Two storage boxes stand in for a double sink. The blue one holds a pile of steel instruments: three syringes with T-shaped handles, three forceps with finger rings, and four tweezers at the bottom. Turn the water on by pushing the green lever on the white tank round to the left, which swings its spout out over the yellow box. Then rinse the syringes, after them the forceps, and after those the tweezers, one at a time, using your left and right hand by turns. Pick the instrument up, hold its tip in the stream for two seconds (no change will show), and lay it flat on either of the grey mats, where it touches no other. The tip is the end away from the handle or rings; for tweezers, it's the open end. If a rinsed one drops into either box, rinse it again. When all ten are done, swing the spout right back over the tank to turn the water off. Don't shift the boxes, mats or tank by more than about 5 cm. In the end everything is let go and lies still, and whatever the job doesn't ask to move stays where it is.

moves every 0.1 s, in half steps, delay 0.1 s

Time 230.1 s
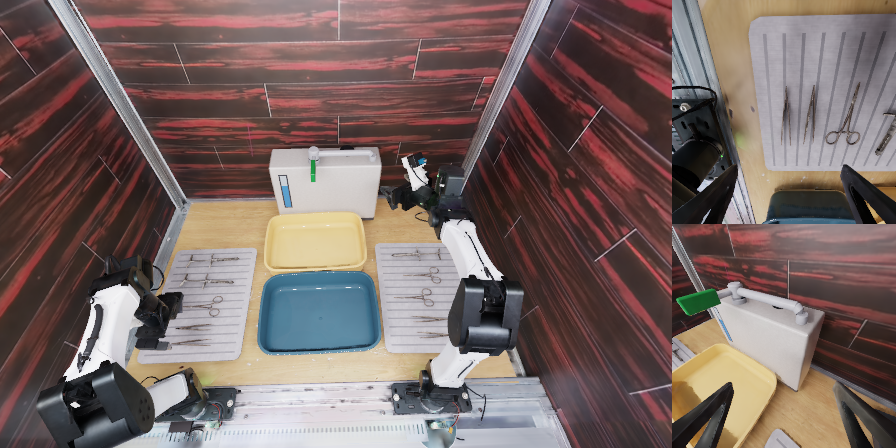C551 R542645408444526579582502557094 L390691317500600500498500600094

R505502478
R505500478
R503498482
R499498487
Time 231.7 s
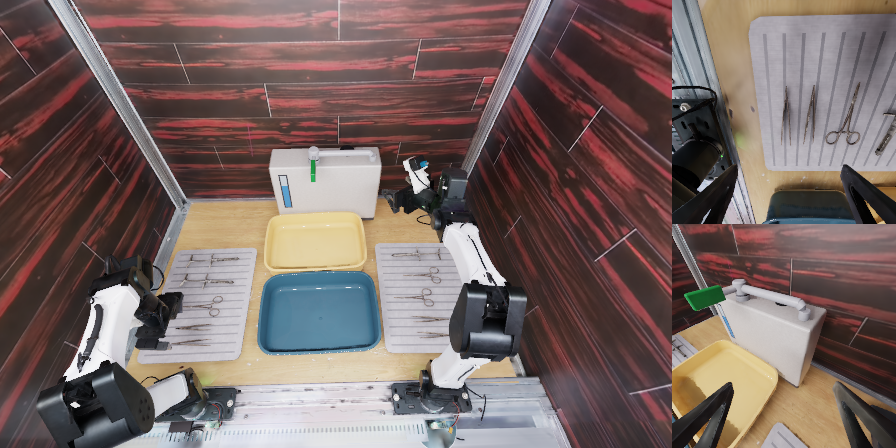C551 R543645405443527578581501558094 L390691317500600500498500600094

hold
hold
hold
hold
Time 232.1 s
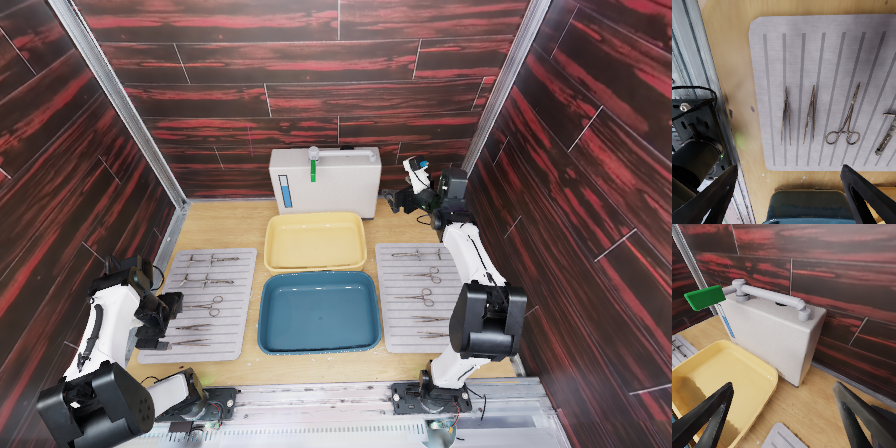C551 R543645405443527578581501558094 L390691317500600500498500600094

done
